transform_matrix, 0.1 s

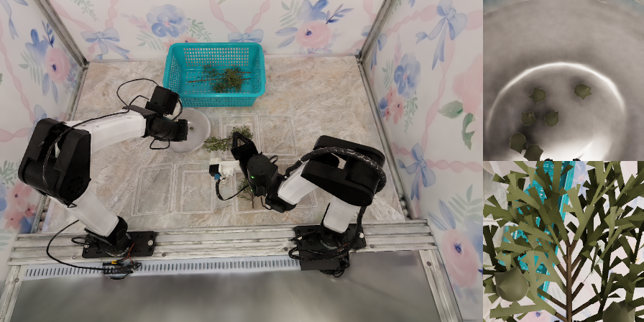R 278 -44 136, 94 33 -8, 0 23 97, 7. L 352 146 51, 41 -18 -89, -14 -98 14, 13. Camera -169 -39 838, 46 -2 -89, -4 -100 0
right matrix: -0.345 0.004 0.939 0.278 0.913 0.233 0.334 -0.044 -0.218 0.972 -0.084 0.136; gripper: 0.007
left matrix: 0.900 -0.137 0.414 0.352 -0.065 -0.981 -0.184 0.146 0.432 0.138 -0.891 0.051; gripper: 0.013

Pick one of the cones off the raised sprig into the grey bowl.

right matrix: -0.344 0.003 0.939 0.278 0.914 0.233 0.334 -0.044 -0.217 0.973 -0.083 0.136; gripper: 0.000
left matrix: 0.891 -0.156 0.426 0.355 -0.076 -0.977 -0.200 0.141 0.447 0.146 -0.882 0.048; gripper: 0.000
